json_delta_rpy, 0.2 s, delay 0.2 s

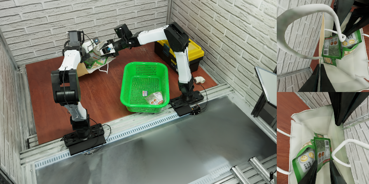R 382 72 207, 35 83 -44, 63 14 76, 28. L 366 176 257, 76 -28 -58, -65 -31 -70, 2. Camera -738 326 1025, 64 -28 -71, -40 -92 0

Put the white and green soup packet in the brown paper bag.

{"right": {"position": {"x": -16.1, "y": -14.7, "z": 7.3}, "rotation": {"roll": -1.2, "pitch": 1.6, "yaw": -0.9}, "grip": 0.98}, "left": {"grip": 0.00}}
